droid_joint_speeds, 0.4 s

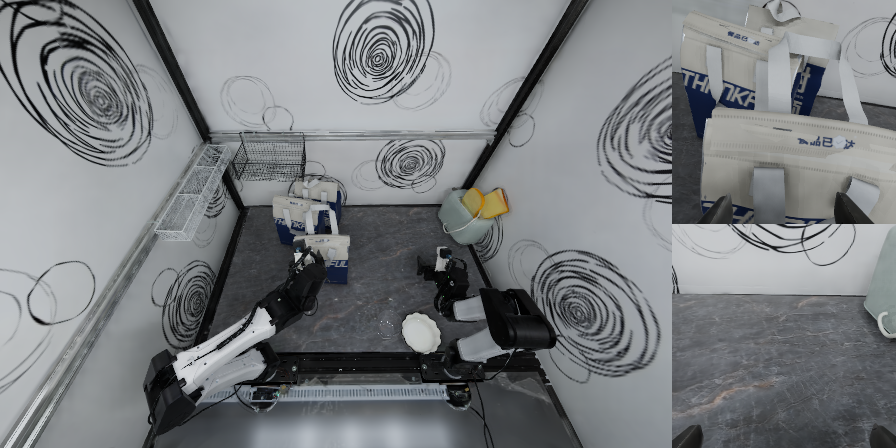R joints -3 88 12 63 -4 0, 363 -309 111, 97 3 -25, 3 -100 -1, 92. L joints -49 56 43 -14 -47 -31, 284 160 270, 95 0 -31, 6 -98 17, 56. Camera -104 83 901, 64 -1 -77, -1 -100 0

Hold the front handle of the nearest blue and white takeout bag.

[0.00, 0.00, 0.00, 0.00, 0.00, 0.00, 0.00, -0.06, 0.29, 0.24, -0.38, -0.05, -0.23, 0.46]
